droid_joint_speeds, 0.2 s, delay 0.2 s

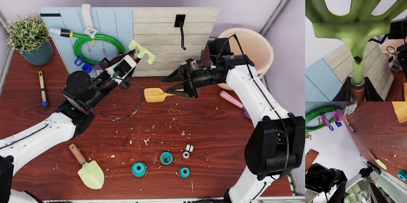R joints 8 107 89 -55 -64 44, 369 -101 214, -2 91 -42, -44 -39 -81, 35. L joints -33 93 55 47 12 28, 405 7 316, 71 -69 13, -57 -67 -48, 21. Camera -7 -7 861, 44 -6 -90, -2 -100 5

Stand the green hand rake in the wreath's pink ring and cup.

[0.00, 0.00, -0.02, 0.01, 0.00, 0.00, 0.59, -0.05, 0.33, 0.50, -0.43, -0.68, -0.37, 1.00]
